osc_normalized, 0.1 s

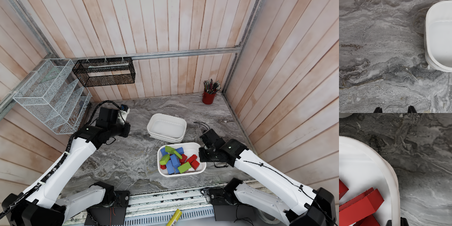R 175 -182 118, 31 19 -93, 8 -98 -18, 6. L 307 219 215, 65 -13 -75, -29 -95 -9, 24. Camera -88 -21 805, 63 1 -78, -1 -100 -3

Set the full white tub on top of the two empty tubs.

[0.084, 0.031, 0.119, -0.007, -0.020, -0.056, 1.00, 0.000, 0.000, 0.000, 0.000, 0.000, 0.000, 0.48]
